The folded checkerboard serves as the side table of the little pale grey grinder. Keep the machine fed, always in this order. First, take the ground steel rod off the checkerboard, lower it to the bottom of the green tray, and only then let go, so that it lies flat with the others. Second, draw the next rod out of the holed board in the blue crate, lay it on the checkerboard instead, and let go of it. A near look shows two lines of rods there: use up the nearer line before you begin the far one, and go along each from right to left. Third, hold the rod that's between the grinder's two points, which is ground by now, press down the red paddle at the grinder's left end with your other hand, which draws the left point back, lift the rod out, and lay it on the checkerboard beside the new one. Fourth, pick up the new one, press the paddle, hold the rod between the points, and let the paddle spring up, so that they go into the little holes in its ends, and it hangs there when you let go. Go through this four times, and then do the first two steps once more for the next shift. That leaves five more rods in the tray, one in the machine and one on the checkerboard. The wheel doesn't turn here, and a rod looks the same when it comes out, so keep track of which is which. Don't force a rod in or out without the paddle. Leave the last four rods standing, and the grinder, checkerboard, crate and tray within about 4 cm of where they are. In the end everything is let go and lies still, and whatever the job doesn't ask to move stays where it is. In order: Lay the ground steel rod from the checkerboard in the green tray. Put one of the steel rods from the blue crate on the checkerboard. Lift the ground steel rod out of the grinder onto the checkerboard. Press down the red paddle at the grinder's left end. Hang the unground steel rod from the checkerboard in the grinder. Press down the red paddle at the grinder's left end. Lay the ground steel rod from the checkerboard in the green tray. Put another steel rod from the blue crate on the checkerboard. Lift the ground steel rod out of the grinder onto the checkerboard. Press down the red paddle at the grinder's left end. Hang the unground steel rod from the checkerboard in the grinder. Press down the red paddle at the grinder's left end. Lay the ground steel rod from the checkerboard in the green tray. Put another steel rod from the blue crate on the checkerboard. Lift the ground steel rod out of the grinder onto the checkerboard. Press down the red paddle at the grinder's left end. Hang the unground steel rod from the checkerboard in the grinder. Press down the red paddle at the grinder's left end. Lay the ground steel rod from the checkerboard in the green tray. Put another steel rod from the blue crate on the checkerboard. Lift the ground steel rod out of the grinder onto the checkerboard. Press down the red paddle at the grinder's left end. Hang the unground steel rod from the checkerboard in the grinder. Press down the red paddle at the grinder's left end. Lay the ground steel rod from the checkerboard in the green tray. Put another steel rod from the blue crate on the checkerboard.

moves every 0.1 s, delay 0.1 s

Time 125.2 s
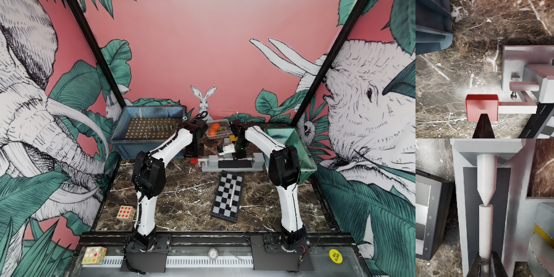C551 R538704377488599496498504600011 L482693373500599514600500502000

L500498501
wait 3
R499500501501500500524 L499487500
R499500501501500500524 L500476500
R500500501501500500519 L494462501501500499514
R503500493497500499500 L487458499500500499506
R504493491496500498500 L471461499500500500500
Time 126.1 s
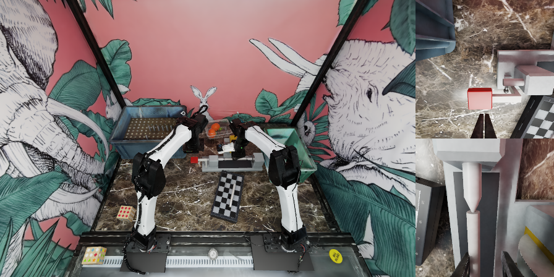C551 R536704380486599500498499600033 L483683375503598518600497501005

R504485492497500498500 L456464501501501500500
R503475493497500499500 L440469505502501500506
R503470492497500498500 L433467509505502499506
R504475486495505497500 L432470515508503499506
R504483479493511496500 L433475520509505499500
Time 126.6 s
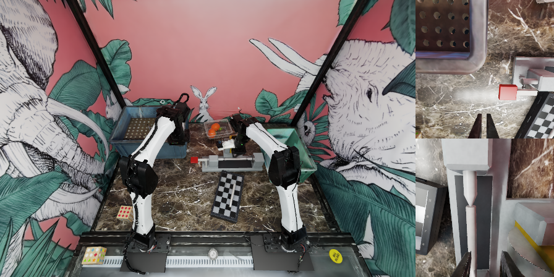C551 R536696381485599503499497600033 L464671379503598521600496506007

R503493466491521495500 L435485527510506500500
R501494459492529494500 L436491534511506501500
R500493453494536493500 L437495539512506502505
R499489456498541493500 L437498544512506503505
R500490459501545493500 L437508547511506504506
